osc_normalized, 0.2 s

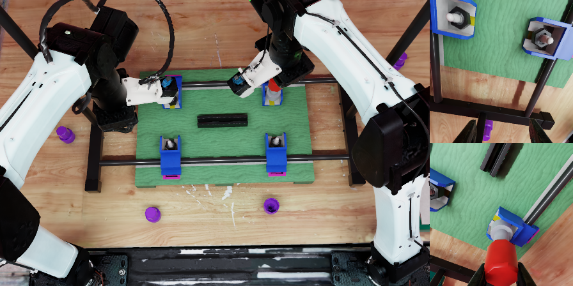R 373 -108 128, 1 0 -100, 86 51 0, 30. L 294 201 133, 0 0 -100, -97 -23 0, 49. Camera -7 3 846, 32 3 -95, -1 -100 -3

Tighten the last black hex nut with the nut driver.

[-0.004, -0.004, -0.016, -0.005, -0.002, -0.377, 0.62, 0.000, 0.000, 0.000, 0.000, 0.000, 0.000, -0.06]
